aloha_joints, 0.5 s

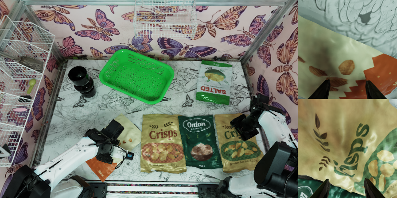R joints -20 96 63 -59 0 42, 264 -405 66, -1 1 -100, -89 -46 0, 54. L joints -33 79 41 -52 -1 73, 166 196 40, 0 0 -100, -96 27 0, 53. Camera 19 14 897, 45 1 -89, 1 -100 0
[-0.584, 1.379, 0.709, -0.906, -0.016, 1.267, 0.57, -0.357, 1.669, 1.107, -1.025, 0.007, 0.729, 0.57]

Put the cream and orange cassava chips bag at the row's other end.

[-0.578, 1.441, 0.661, -0.809, -0.016, 1.268, 0.58, -0.357, 1.669, 1.107, -1.025, 0.007, 0.729, 0.57]
